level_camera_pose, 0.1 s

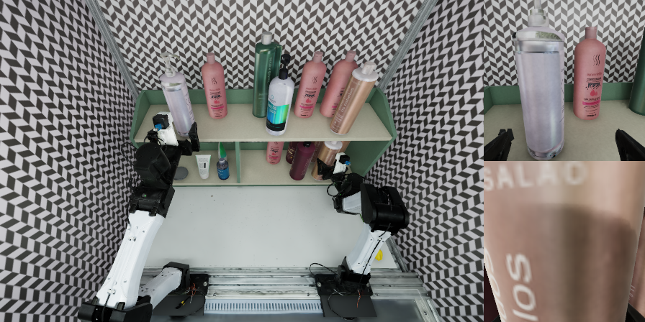R 387 722 593, -24 -7 97, 97 5 25, 73. L -197 407 471, 8 -12 99, 100 -1 -8, 94. Camera 899, -1 78 63, 100 1 0
R597681398476493597597505525073 L451602368508488599600499492094

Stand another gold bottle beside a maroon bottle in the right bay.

R595679401475490596597501525033
